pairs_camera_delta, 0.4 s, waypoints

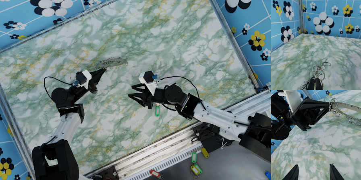R -9 7 692, -95 -14 29, 30 -73 61, 42. L -135 -79 693, 77 -64 5, 64 77 -4, 2. Camera 815, 0 -4 -100

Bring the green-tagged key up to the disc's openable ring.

R: position x=+49 y=+20 z=+12 rotation rx=-4.6 ry=+17.5 rz=+17.3 grip=-1 | L: position x=+6 y=-16 z=-17 rotation rx=-0.3 ry=+0.2 rz=-8.7 grip=-2
